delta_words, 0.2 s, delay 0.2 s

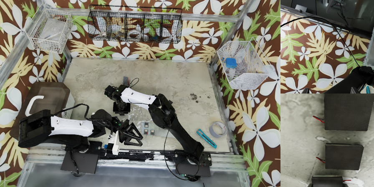R -101 908 408, -5 100 -2, 100 5 3, 28. L 9 652 170, 83 -17 -53, -1 95 -31, 43. Camera 926, 1 85 52, 100 -2 0

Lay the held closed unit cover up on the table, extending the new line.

R right 13 down 2 away 2 tipright 4 close 13 L right 0 open 1
